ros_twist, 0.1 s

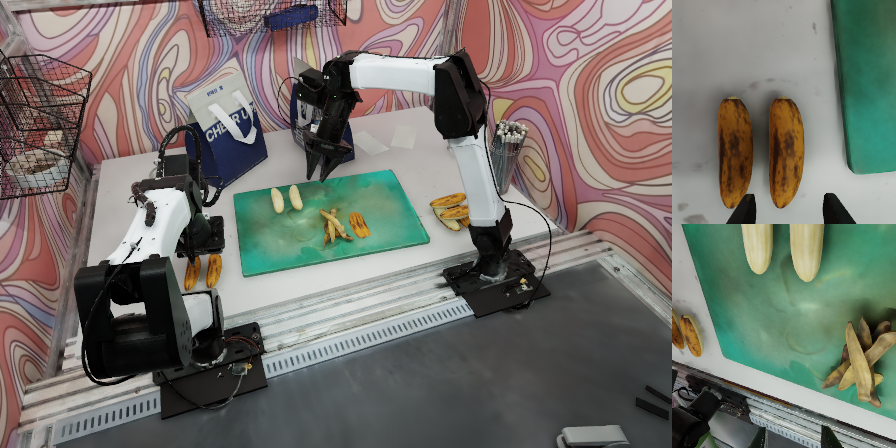R 280 4 150, -19 41 -89, -9 -91 -40, 30. L 183 272 92, 40 -8 -91, -18 -98 0, 39. Camera -475 210 709, 70 -23 -67, -32 -95 -1

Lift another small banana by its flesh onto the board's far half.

right_twist: {linear: {x: 0.000, y: 0.000, z: 0.000}, angular: {x: 0.00, y: 0.00, z: 0.00}}
right_gripper: {position: 0.031}
left_twist: {linear: {x: -0.013, y: 0.003, z: -0.106}, angular: {x: -0.07, y: -0.38, z: -0.01}}
left_gripper: {position: 0.040}
